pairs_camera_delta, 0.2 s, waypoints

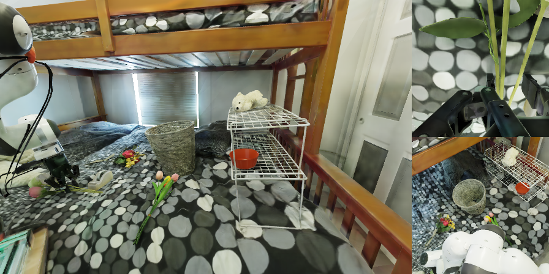R -618 236 756, 30 92 24, 17 -30 94, 36. Camera 476, -1 -95 -30

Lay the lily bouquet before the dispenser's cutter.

position x=+1 y=+4 z=-3 rotation rx=-0.1 ry=+0.3 rz=+0.1 grip=+34
